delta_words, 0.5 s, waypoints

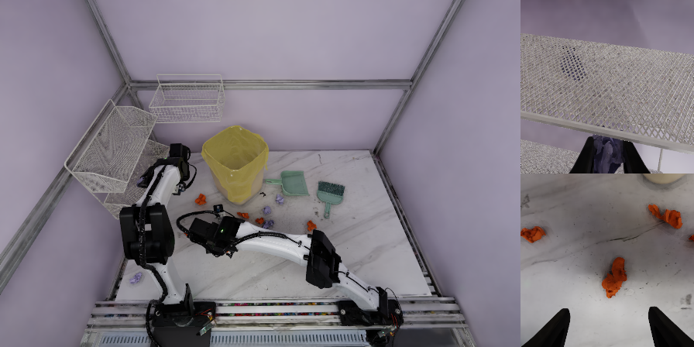R -129 799 344, -14 89 43, 97 4 24, 73. L -425 685 512, -91 41 9, -5 13 -99, 21. Camera 904, 0 78 63, 100 0 0

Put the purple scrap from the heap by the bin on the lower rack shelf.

R right 10 down 15 near 5 tipnear 1 tipright 4 open 1 L left 26 down 23 away 2 tipnear 6 ccw 1 tipright 7 close 18
